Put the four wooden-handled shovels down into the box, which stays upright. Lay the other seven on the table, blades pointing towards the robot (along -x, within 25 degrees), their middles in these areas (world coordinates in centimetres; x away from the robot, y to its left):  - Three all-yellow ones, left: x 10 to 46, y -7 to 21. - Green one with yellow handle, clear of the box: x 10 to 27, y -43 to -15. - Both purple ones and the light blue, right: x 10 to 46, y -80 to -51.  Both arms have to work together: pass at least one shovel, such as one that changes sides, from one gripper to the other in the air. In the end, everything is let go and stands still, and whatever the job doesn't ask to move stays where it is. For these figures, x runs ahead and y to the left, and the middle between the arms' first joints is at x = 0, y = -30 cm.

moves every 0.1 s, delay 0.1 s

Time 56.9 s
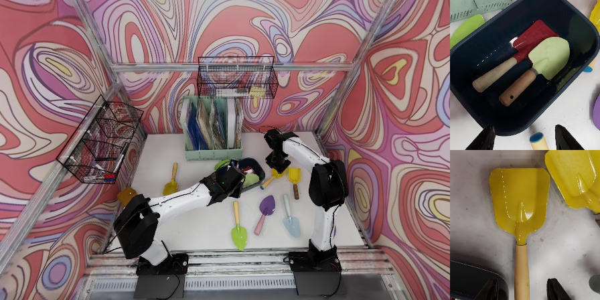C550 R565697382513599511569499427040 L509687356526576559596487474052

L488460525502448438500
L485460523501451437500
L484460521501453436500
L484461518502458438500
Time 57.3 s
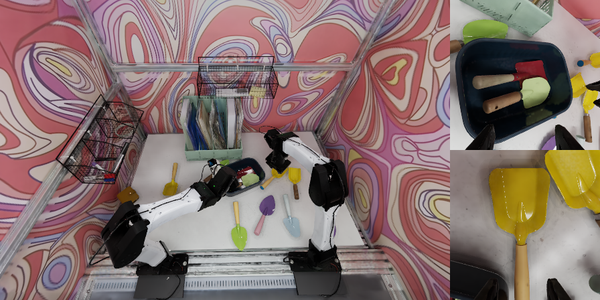C550 R565697382513599511569499427040 L505680360530563571577440521052

L483462516502462441500
L484466513502469450500
L486469512503474457500
L489474509504482468500
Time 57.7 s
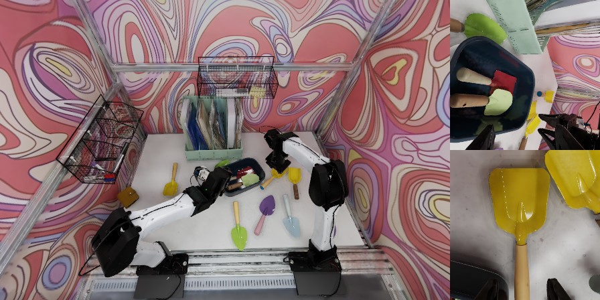C550 R565697382513599511569499427040 L501675363531550581529414542052

L491479507504486477500
L493482506505491485500
L495483506505493489500
L495485505505495492500
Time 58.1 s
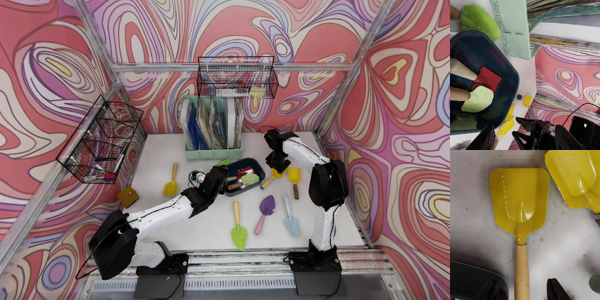C550 R565697382513599511569499427040 L500672364531545584508411545052

L494486504505496494500
L494486504505496495500
L495488503505497496500
L498492503503498498500
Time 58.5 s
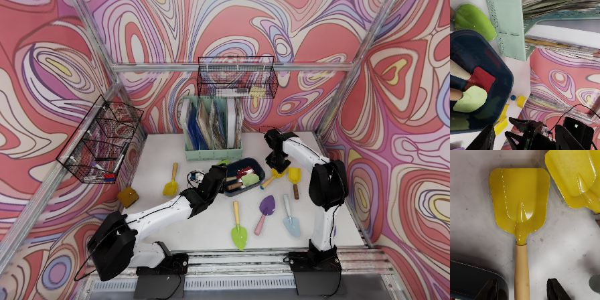C550 R565697382513599511569499427040 L499670365531542586503410543052

L499497502
hold
hold
hold
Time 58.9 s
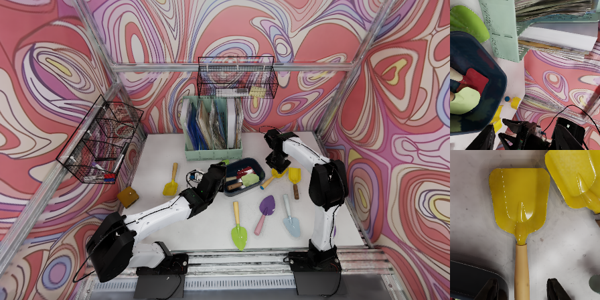C550 R565697382513599511569499427040 L499668366530539587501409541052

hold
R500502500497499503500
R499503500493499506500
R498508499486498513500
R499512496479498519500
R497524491478498521500
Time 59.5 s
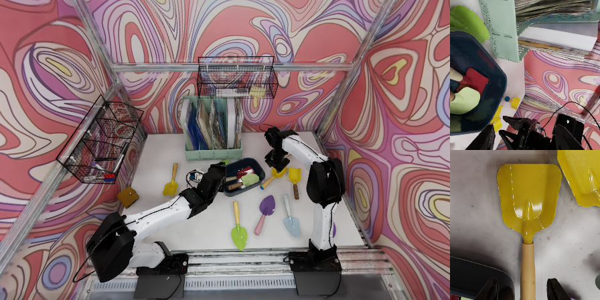C550 R564698384506600505569500428040 L499668366530539587501409541052

R493532486478498522500
R488534481484497516500
R486531483490497511500
R488525485496498507500
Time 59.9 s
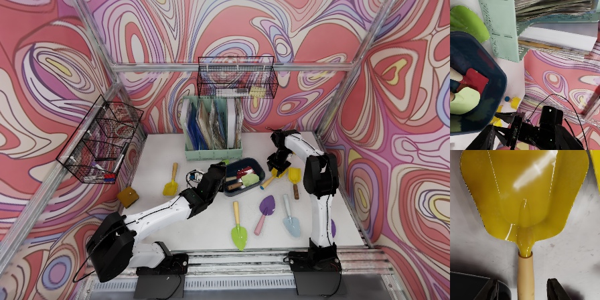C550 R565708383490599487569497427040 L499668366530539587501409541052

R491524489498498505500
R492520493500499504500
R493515496501499503500
R494512496
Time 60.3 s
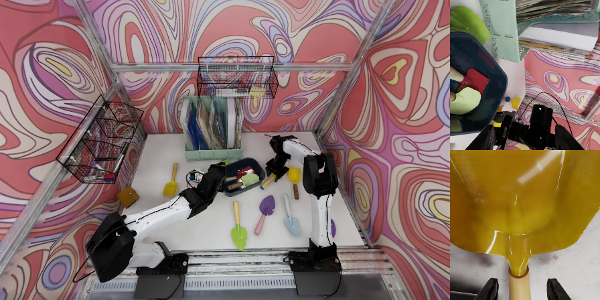C550 R563715380487598484569497428040 L499668365530540587501409541052

R495508495
R496505495
R497504494
R497503494
